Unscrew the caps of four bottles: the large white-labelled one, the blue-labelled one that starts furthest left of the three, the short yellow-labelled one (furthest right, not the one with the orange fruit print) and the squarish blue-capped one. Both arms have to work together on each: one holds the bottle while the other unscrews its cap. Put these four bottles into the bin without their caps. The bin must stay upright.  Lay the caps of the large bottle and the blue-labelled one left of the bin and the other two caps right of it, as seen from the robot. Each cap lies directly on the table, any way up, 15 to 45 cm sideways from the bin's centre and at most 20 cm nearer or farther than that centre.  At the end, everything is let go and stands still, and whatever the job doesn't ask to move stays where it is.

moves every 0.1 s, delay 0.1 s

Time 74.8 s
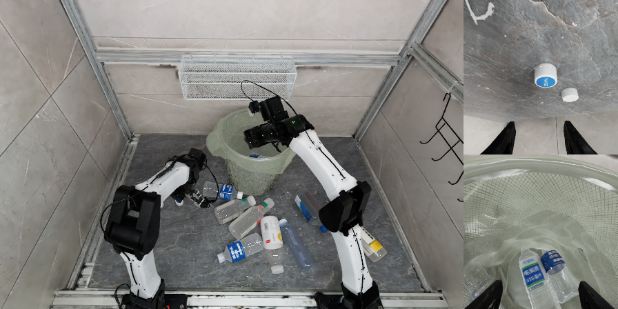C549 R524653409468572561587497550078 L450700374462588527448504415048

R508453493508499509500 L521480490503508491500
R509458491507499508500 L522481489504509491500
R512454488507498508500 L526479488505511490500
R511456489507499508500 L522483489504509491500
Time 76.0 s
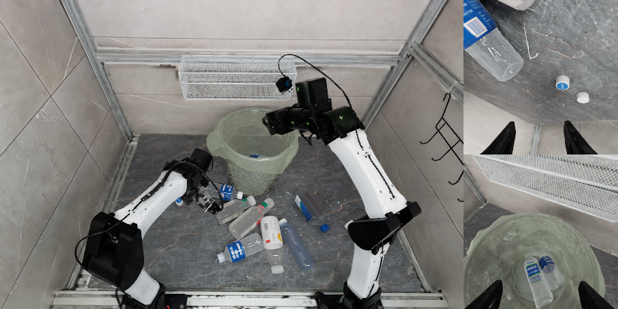C549 R537622396461558571587499549078 L467687367488590541432523430048

R527502476497498493500 L523482492507509490500
R528511476495498492500 L523482490507509490500
R533520474492498489500 L527480488507510488500
R528515480494498491500 L522481491507509490500
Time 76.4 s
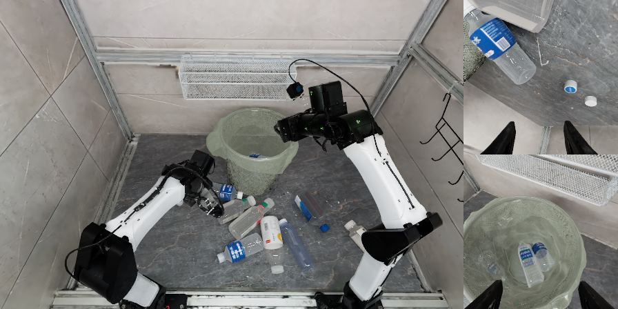C549 R546624389465564569587495549078 L473683364497589546429530437048

R527515480493498491500 L522480491507509489500
R527519479492498490500 L523480489507509489500
R532526476490499489500 L526477486508511488500
R527521480492499491500 L523479489507509489500
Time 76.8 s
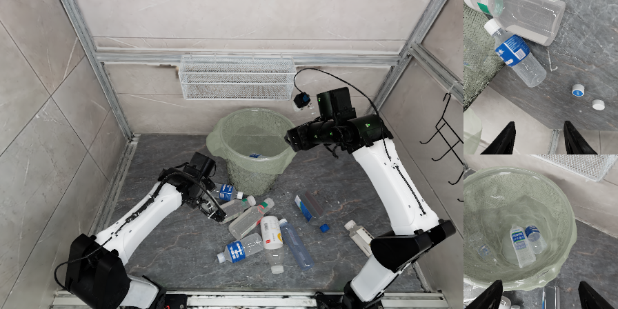C549 R554630384471572563587491549078 L478678361507587549427538443048

R527520480492499491500 L522478490507509489500
R527522480492498491500 L523478489507509488500
R532528477490499489500 L526474485508511487500
R526522481491499491500 L522477488507509488500
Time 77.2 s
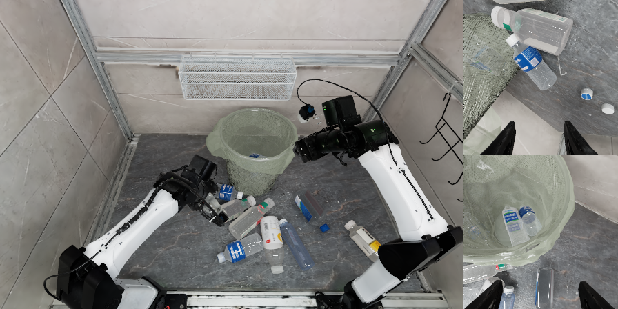C549 R562638379477579557586489550078 L483674358516584552425545451048

R526522481491499491500 L522476488508509488500
R527524480490498492500 L522476487507510488500
R532531476488499490500 L525473484508511487500
R526523481490499492500 L521475488507509488500
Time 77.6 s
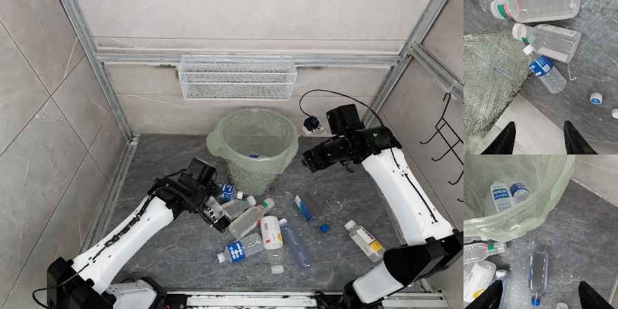C549 R570646374484586549585487551078 L488668354526580554425552459048

R525523481490498493500 L522475487508509488500
R526525480489498493500 L522475487508510487500
R531530476487499492500 L525472484508511486500
R524523479489498493500 L521474488508509487500
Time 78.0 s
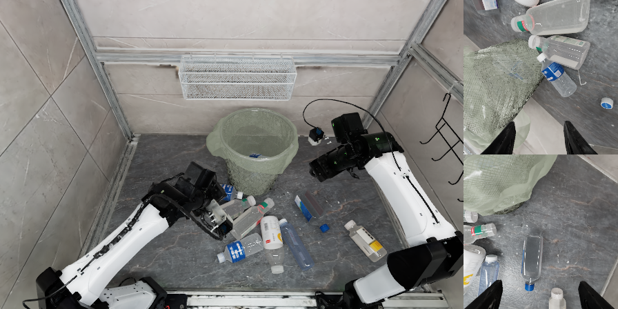C549 R577654370490591541585486551078 L493663350536576555426559467048

R524523479488498494500 L521474487508509487500
R526525478488499494500 L522473487508510487500
R531530474485500494500 L524470484508511486500
R525523478488499495500 L521473488508509487500
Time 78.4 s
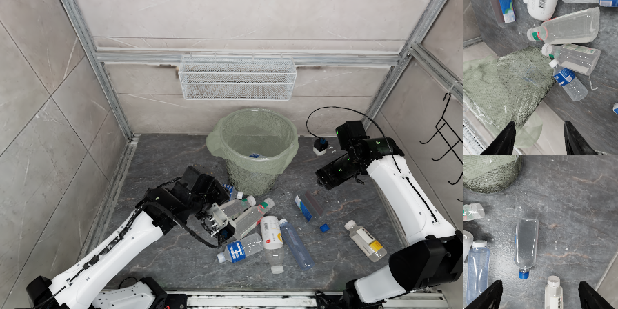C549 R585662365496595532585487552078 L497659346545570555429565475048

R524523478488498496500 L521472487508510486500
R525525477487498496500 L521470486508510486500
R529531474485499496500 L523468484509512485500
R523523479487499496500 L521471487508510486500
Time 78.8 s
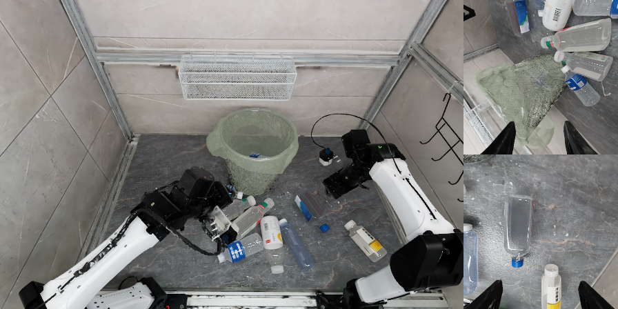C549 R593670360500598521585489551078 L502654342554565554432571483048

R522524479487499497500 L520470487508510486500
R524526479486499497500 L521470485508510486500
R528534475483499497500 L523467482509512485500
R523528479485499498500 L519470485508510486500
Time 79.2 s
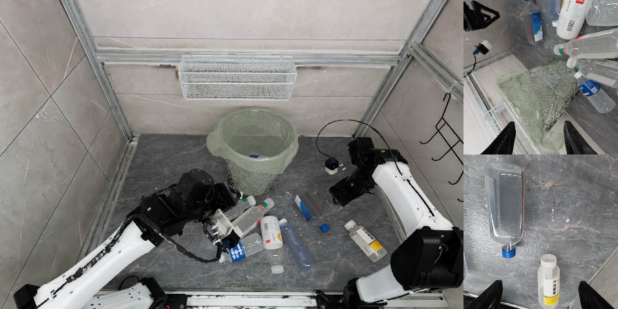C549 R600677356504599512586491551078 L506649338562559552436576491048

R521530480485498498500 L519468485508510486500
R521531480485498499500 L519468485508510486500
R523533478484499499500 L520467483508511485500
R522530479484499499500 L518466485508510485500
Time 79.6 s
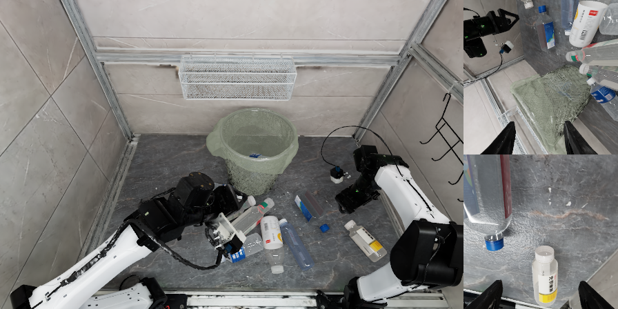C549 R608685352506600503586494550078 L511644334570553549440580499048

R513521483487498500500 L513471489507508487500
R510517484488497501500 L513472489507507488500
R508516484489498501500 L512473488507507488500
R509517482488498501500 L512472487507508488500
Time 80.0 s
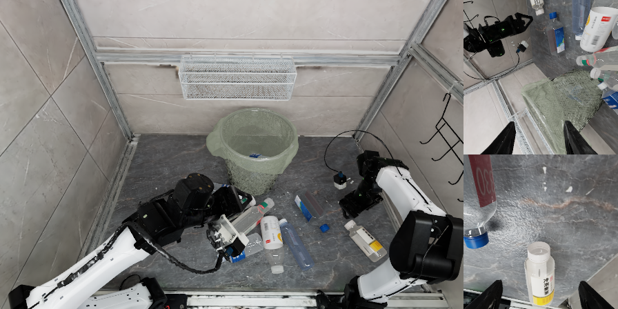C549 R612691350507600497587495550078 L514641332575548547445583504048

R508517481488498501500 L510472489507507488500
R507515482488498502500 L510474490506506489500
R506513483489499502500 L510474490506506489500
R505513483489499502500 L509474490506506489500
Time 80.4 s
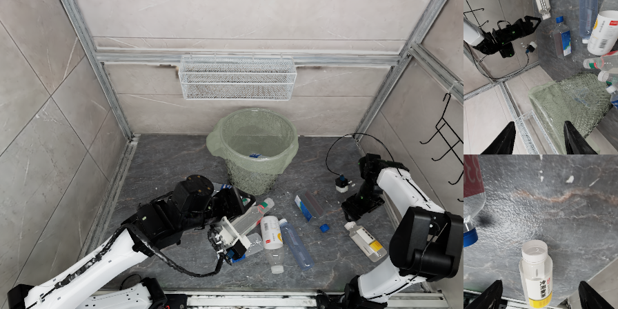C549 R615694349508599493587497550078 L516638329578544545447585508048

R504513482488499502500 L509474491506506489500
R504513482488498502500 L508474491506506489500
R502510483489498502500 L507475492505505489500
R501508484490498502500 L506476493505505490500
